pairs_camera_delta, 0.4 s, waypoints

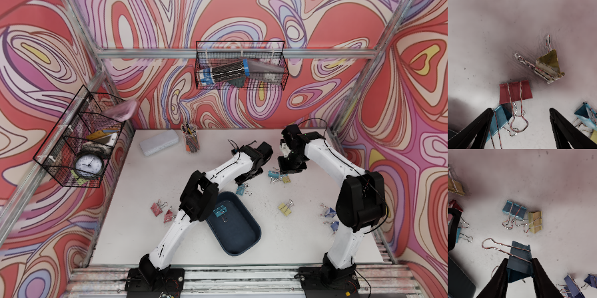R 265 97 912, -4 50 86, 99 -9 9, 30. L 96 123 979, -6 35 93, 87 -44 22, 76. Camera 884, 0 -64 -77

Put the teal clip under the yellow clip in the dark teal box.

R: grip=-16 | L: position x=-9 y=+11 z=+25 rotation rx=+0.0 ry=-2.0 rz=+1.1 grip=-1
